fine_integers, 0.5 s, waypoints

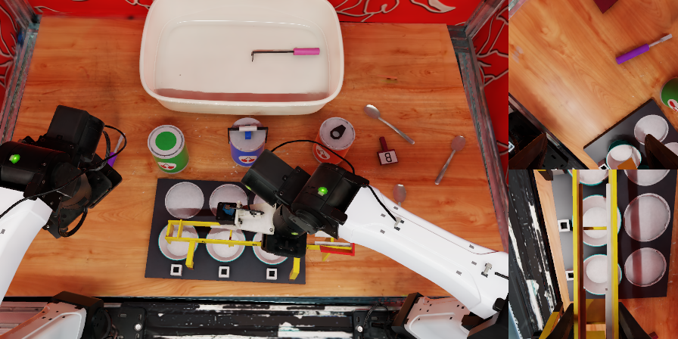R 154 -36 138, -2 23 -97, 99 -10 -4, 36. L 206 301 164, 16 20 -97, 76 -65 -1, 87. Camera -12 18 860, 38 -3 -93, 1 -100 3
15357,-3575,13783,-21979,-19724,-2051,3584,20600,30056,16415,-27299,-12559,-3535,8724

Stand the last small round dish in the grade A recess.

16066,-607,12939,-21388,-20245,-2527,0,20632,30014,16474,-27335,-12542,-3544,8779
